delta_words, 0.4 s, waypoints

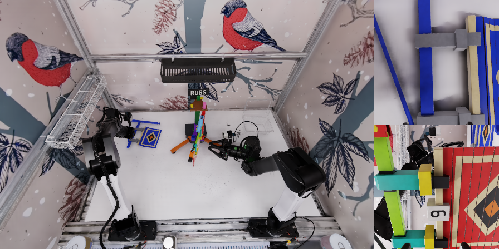R 113 701 456, -96 1 28, 1 100 -1, 37. L -347 808 614, 13 87 47, 98 -4 -20, 39. Camera 876, -1 76 65, 100 1 0

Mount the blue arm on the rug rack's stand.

R up 1 ccw 1 close 1 L left 9 up 1 away 5 tipaway 1 ccw 2 tipleft 2 close 1
